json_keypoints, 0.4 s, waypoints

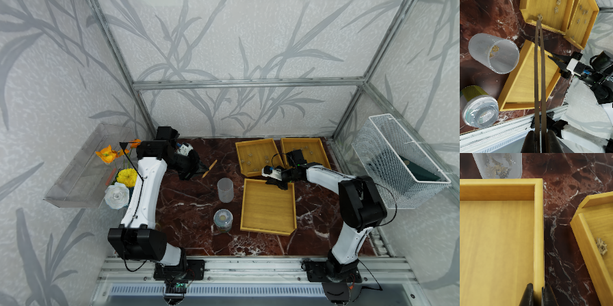R 369 -84 78, 17 70 -70, 99 -11 13, 9. L 288 191 297, 24 -65 -72, 30 -65 69, 8. Camera -125 69 888, 64 4 -76, 2 -100 -3
{"right": {"points": [348.4, -168.0, 161.3, 354.5, -82.6, 76.0, 382.7, -85.6, 79.8]}, "left": {"points": [258.6, 269.0, 383.4, 292.1, 181.9, 306.7, 283.5, 200.4, 287.1]}}

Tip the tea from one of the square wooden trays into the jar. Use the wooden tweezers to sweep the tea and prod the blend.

{"right": {"points": [334.2, -166.7, 127.6, 331.7, -81.0, 43.0, 351.7, -82.2, 43.6]}, "left": {"points": [258.6, 269.0, 383.5, 290.8, 184.6, 303.9, 284.7, 197.6, 290.1]}}
